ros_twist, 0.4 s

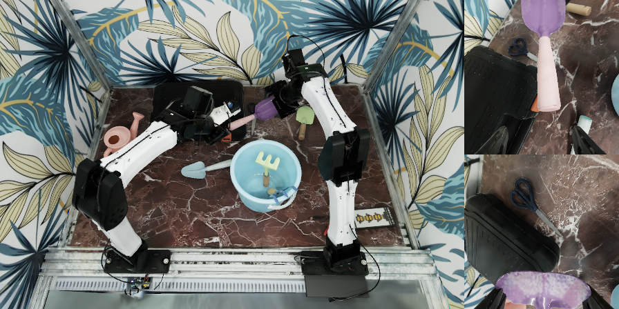R 491 -130 177, 29 36 -89, -76 -48 -44, 70. L 394 42 199, 50 -46 -73, -84 -48 -27, 62. Camera -141 -10 940, 50 2 -87, 1 -100 -2

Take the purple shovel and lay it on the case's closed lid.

right_twist: {linear: {x: -0.001, y: 0.010, z: 0.001}, angular: {x: -0.01, y: 0.01, z: 0.00}}
right_gripper: {position: 0.052}
left_twist: {linear: {x: 0.005, y: 0.008, z: -0.007}, angular: {x: -0.07, y: -0.12, z: -0.09}}
left_gripper: {position: 0.062}
